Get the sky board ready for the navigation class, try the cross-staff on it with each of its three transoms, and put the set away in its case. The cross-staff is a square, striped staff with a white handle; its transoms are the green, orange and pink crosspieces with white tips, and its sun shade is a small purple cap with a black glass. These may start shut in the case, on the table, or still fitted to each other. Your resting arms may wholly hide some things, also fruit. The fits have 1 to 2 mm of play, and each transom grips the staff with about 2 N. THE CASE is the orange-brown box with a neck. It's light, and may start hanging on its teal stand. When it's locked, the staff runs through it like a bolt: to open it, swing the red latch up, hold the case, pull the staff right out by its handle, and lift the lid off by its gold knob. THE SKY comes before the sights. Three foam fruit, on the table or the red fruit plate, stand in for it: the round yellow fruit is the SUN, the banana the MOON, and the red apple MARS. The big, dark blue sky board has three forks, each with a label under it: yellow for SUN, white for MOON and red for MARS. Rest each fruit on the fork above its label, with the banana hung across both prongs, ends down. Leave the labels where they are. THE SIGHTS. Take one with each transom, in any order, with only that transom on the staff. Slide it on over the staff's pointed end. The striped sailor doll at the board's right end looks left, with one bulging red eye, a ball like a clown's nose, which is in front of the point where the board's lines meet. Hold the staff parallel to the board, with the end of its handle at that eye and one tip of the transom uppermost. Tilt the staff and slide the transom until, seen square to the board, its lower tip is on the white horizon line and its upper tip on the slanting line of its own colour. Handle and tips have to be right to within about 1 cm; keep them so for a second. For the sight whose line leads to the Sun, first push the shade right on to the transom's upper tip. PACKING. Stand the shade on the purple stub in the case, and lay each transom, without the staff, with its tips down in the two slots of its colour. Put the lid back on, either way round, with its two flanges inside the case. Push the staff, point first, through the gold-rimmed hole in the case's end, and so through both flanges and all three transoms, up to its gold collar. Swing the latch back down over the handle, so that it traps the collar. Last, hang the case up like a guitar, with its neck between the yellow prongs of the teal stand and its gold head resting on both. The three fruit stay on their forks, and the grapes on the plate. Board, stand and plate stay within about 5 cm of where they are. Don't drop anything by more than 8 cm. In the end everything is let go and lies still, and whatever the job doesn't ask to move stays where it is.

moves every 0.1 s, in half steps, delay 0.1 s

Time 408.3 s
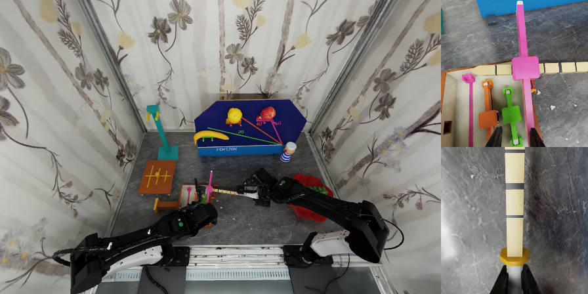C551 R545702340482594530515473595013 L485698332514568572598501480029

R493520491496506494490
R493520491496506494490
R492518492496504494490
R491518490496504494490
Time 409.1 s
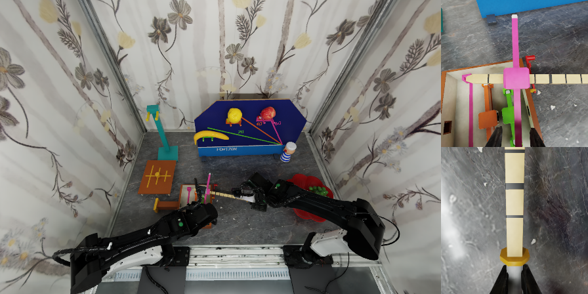C551 R542704336483595527518476595013 L485698332514568572598501480029

R500512504500500494490
R501512503500500494490
R500508504
R498502504
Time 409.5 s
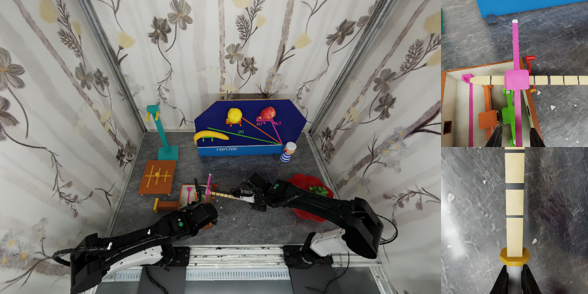C551 R543706336485595527518476595013 L485698332514568572598501480029

R498500504
R498498504
R497496503
R497498503
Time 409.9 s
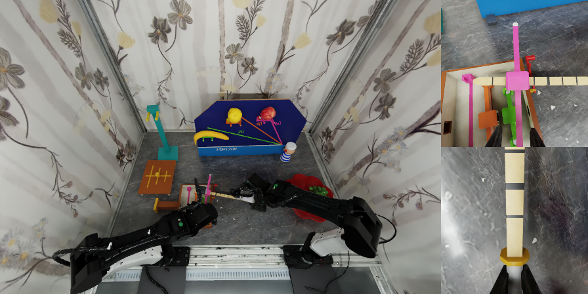C551 R543706337486595527518475595013 L485698332514568572598501480029

R497498503
R497496501
R497496503
R497496503
R497496503
R497496503
R497496501
R497496501
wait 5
L504512517
L505524528500496500500
L511530535
L514526523
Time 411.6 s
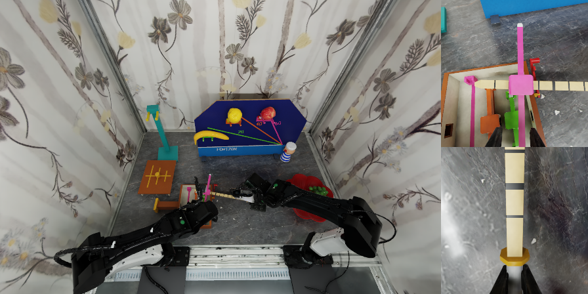C551 R543706337486595527518475595013 L484700336509568573599503485029

L516522518500504494500
L513520516500504494500
L511524515500504496500
L510526513499506497500
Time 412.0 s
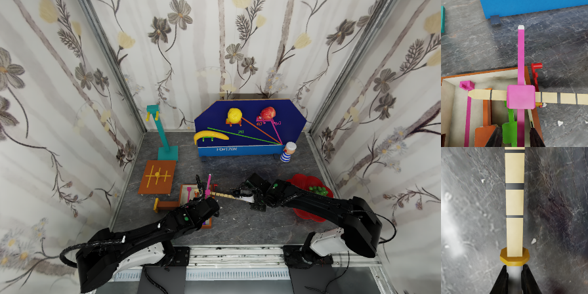C551 R543706337486595527518475595013 L485702338510567573599502486029

L511524511499506497500
L511522511499506497500
L509522510497506497500
L508518506497506497500
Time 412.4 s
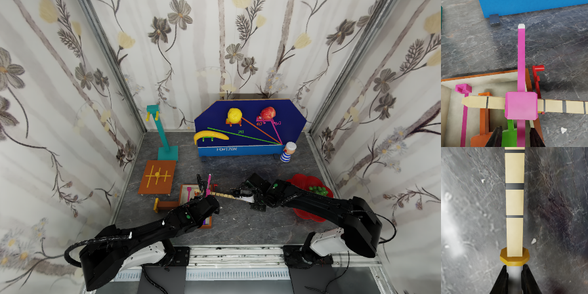C551 R543706337486595527518475595013 L486704341510567573599502486029

L508516501499506497500
L508514497499506497500
L504514495498506499500
L504514495
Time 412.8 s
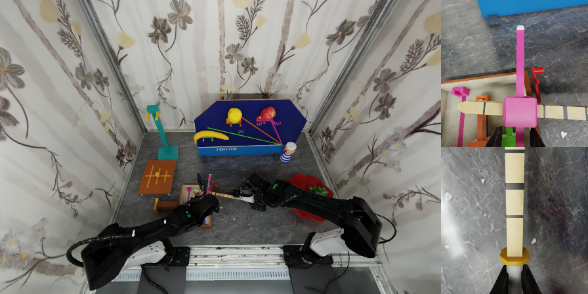C551 R543706337486595527518475595013 L486705342510567573599501485029

L502514494
L502512494
L502506496
hold
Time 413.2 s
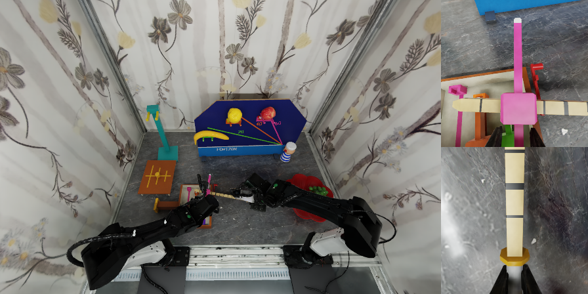C551 R543706337486595527518475595013 L486706341512568572599501483029

hold
hold
hold
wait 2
L499500502500498500471
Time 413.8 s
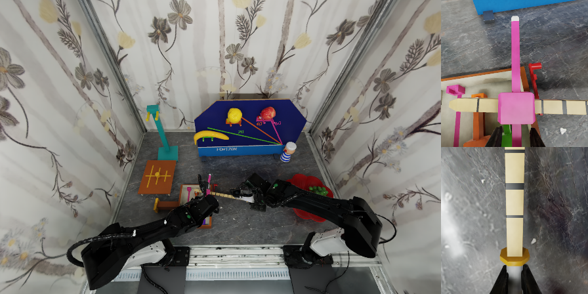C551 R543706337486595528518475595013 L487706341512568572598501482029

L500500500500498500471
L500500500500498500488
L499500502500498500494
L500500500500500500493
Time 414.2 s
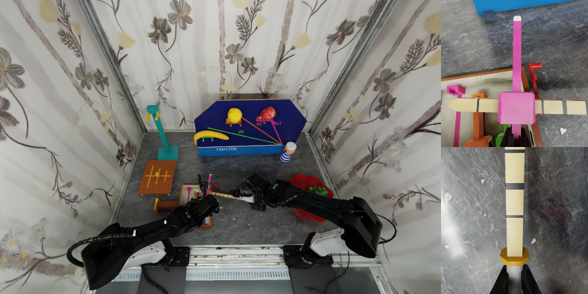C551 R542706337486595528518475595013 L487706341512568572598501483007

L500500500500500500493
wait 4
R503502499 L500500500500496500493
R507500499 L500498500501494503493
R512500498 L500498500501494503493
R519500497 L497496501501494503493
R519502495 L497496501
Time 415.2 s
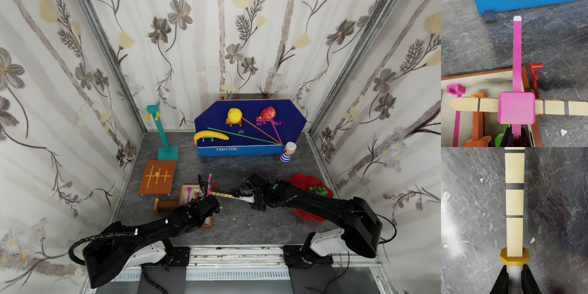C551 R543705337486595528517474595013 L487707341511568573599500484008

R522502494 L496498500
R523504492 L494498500
R520504493 L494498500
R523506492 L494500500
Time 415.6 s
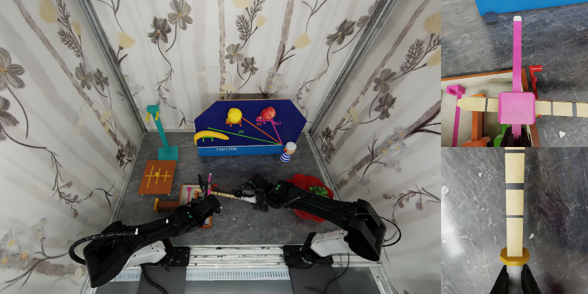C551 R545705337486595530518473595013 L487706342511567573599500486008

R523506492 L494502498
R524508490 L494504498
R524508489 L496502498
R524506489
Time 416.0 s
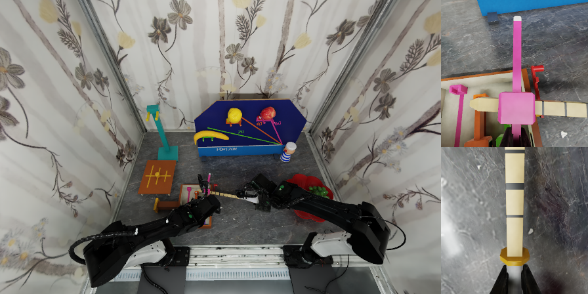C551 R548705336486594530517472595013 L487706342509567573599501486008

R522508490
R524508489493500501490
R524508489493500501490
R524508489493500501490
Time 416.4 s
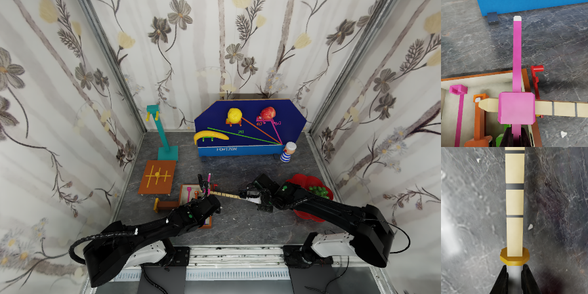C551 R550704336486594530517472595013 L487706342509567573599501486008

R523508486
R525510487494500500490
R523510486494500500490
R525510487494500500490
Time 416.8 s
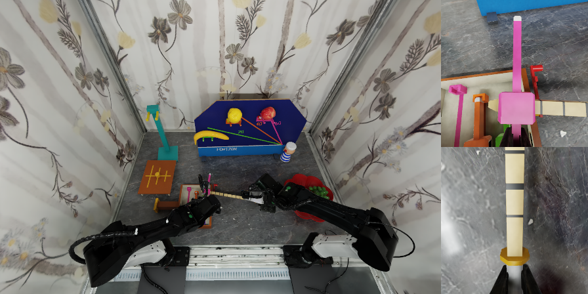C551 R553704336486594530517472595013 L487706341510567573599501485008

R527510487494500500490
R528510486494500500490
R526510485494500500490
R523510486493502501490
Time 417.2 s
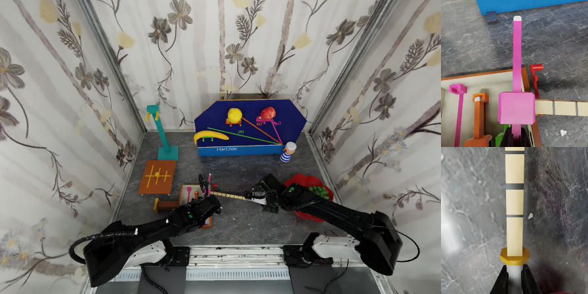C551 R555704335486594530516472595013 L487706341510568573599502485008

R521510487493502501490
R522510488493500501490
R522510488493500501490
R520512489493500501490
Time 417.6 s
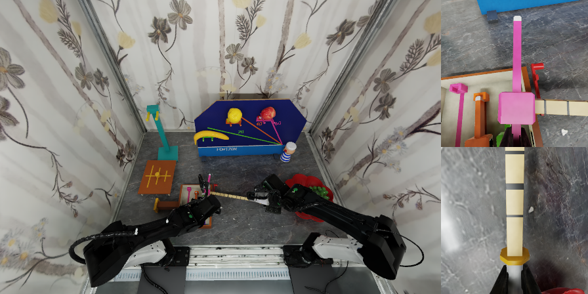C551 R558704335486594530516472595013 L487706341509568573599502485008

R521512487493502501490
R521512487493502501490
R521512487493502501490
R521512485493500501490
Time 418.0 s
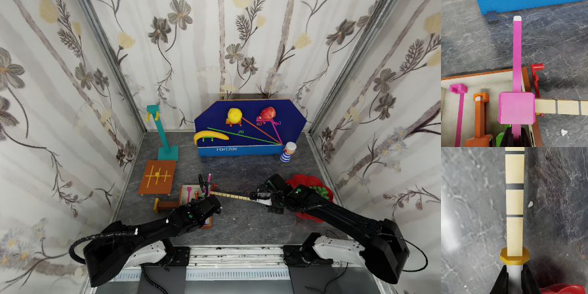C551 R561703334486594531517472594013 L487706341509568573599502486008

R521514485493500501490
R521514485491500501490
R515516485491500501490
R511520483490498498490
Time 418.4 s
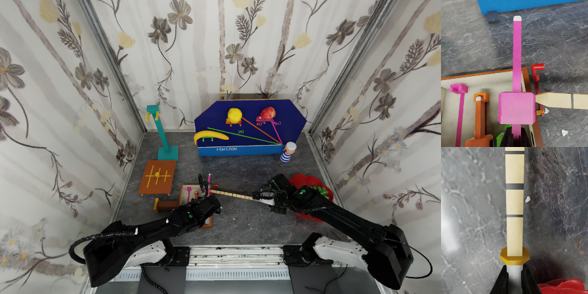C551 R563702335484593532518471594013 L486706341509568573599502486008

R510522482488498497490
R510522482488498497490
R511522483489500495490
R511522483489500495490
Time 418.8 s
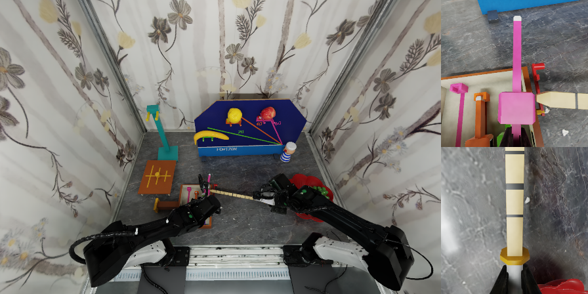C551 R563702334484593532518471594013 L486706341509568573599502486008

R511522485491500496490
R510518487491500496490
R506512492493500497490
R504506495
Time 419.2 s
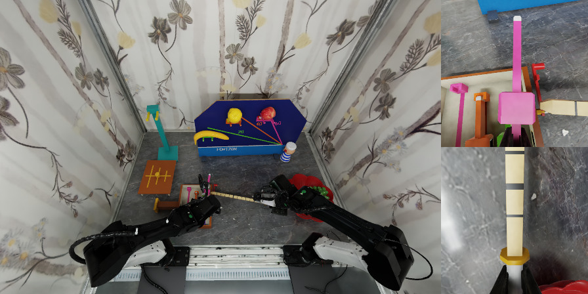C551 R564705333485595528518475595013 L486706341509568573599502486008

hold
hold
hold
hold
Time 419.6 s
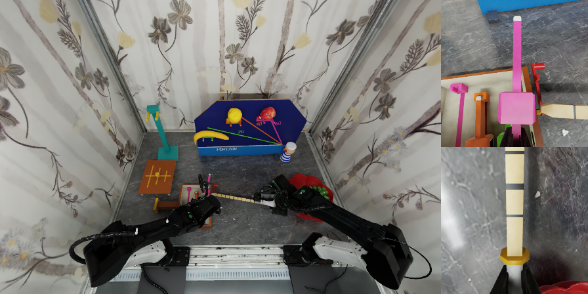C551 R564705332485595527517476595013 L486706341509568573599502486008

L476500496496498500493
L447500491491496501493
L426498475482490501493
L418500457474488506493
L430510451470492509493
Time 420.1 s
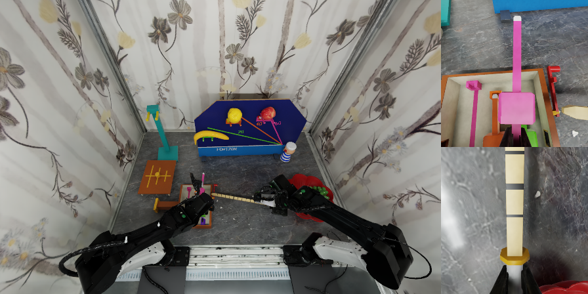C551 R564705332485595527517476595013 L478704340507570571600498492008

L431514447468492510493
L438510452468490508493
L446504458472492505493
L456498464477494503493
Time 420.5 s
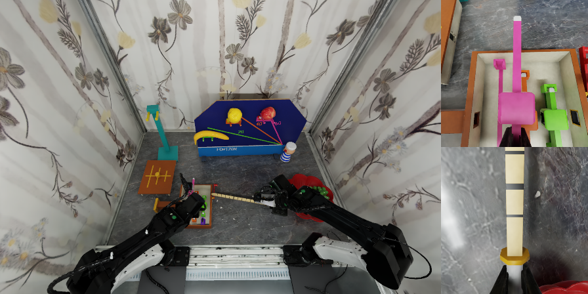C551 R564705332485595527517476595013 L468706335501578562600501498008

L470494472481496503493
L483500478488500504493
L493506486492502503493
L495510491495502502493
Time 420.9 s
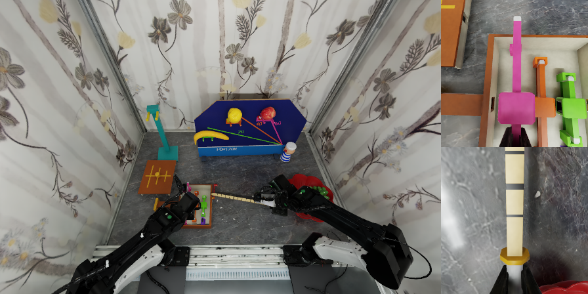C551 R564705332485595527517476595013 L464707331498583556600501502008

L494514493
L492518492
L494518493
L497512497
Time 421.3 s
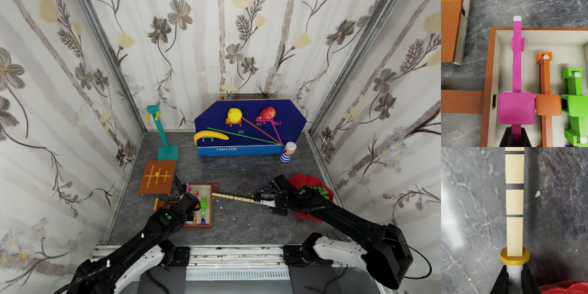C551 R564705332485595527517476595013 L463709330497584555600502502008

L501506498
hold
hold
hold
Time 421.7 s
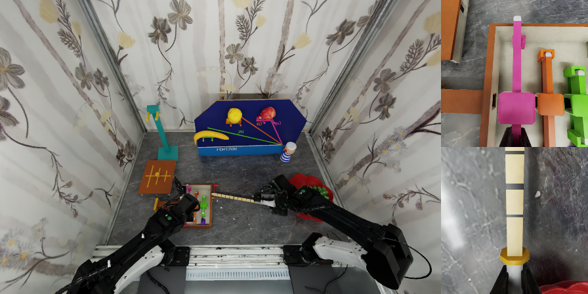C551 R564705332485595527517476595013 L462710330497584555600502502008

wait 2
L499508497
L500514496
L502520496
L503518497
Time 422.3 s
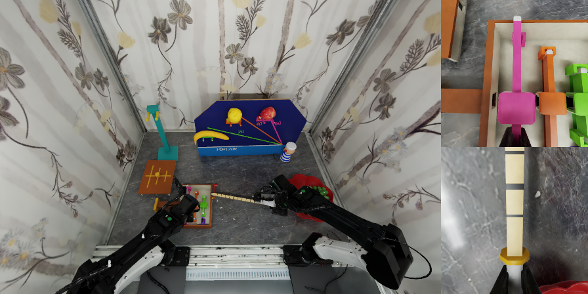C551 R564705332485595527517476595013 L462712330497584554600503501008

L504516502502500496493
L504514502
L506510502
L506504502
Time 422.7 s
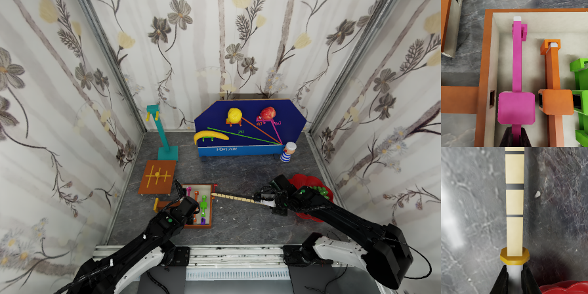C551 R564705332485595527517476595013 L462715329498584554600502501008

L506498502
L504498502
hold
hold
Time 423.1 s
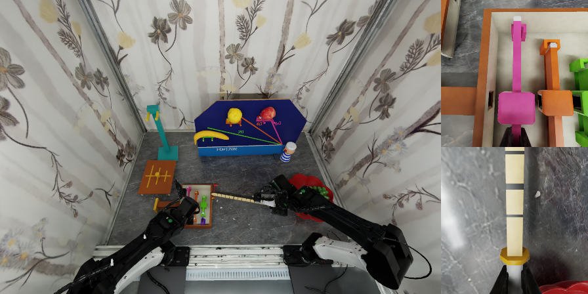C551 R564705332485595527517476595013 L462715329498584555600501501008

L504490502
L504480500
L504486502
L504494502
L503500503
L503500503
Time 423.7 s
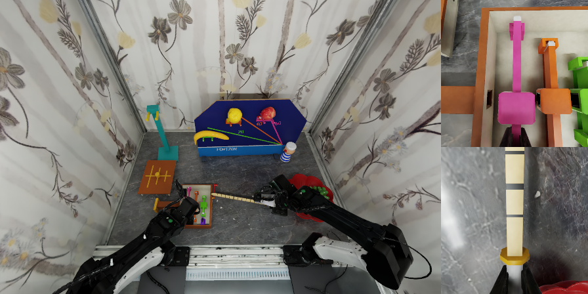C551 R564705332485595527517476595013 L463715329499584554600502500008

L502498505
hold
hold
hold
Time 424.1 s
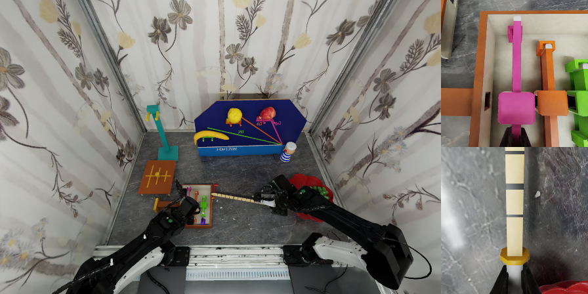C551 R564705332485595527517476595013 L463715329499583555600501500008

hold
L497506501
L497512501
L498510499
L497512501
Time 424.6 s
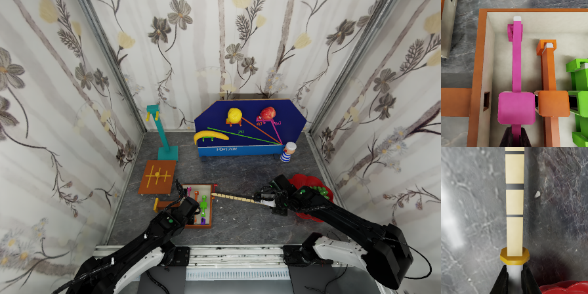C551 R564705332485595527517476595013 L463716329499584555600501500008

L499512502
L499512502
L500512500
L499510497
